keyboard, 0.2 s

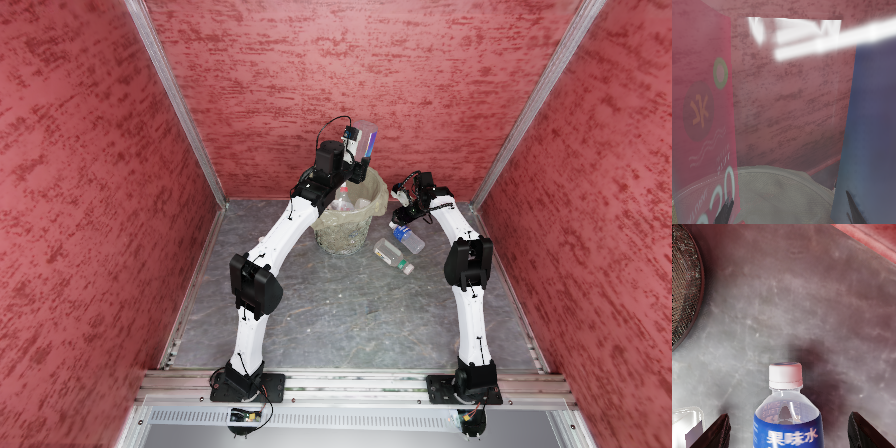R 264 803 696, -28 87 40, 82 1 57, 65. L 73 498 668, 49 18 85, 86 0 -50, 59. Camera 903, 1 77 63, 100 -1 0

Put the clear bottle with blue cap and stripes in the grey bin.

R> a2 f6 w2 x1 L> f6 x40
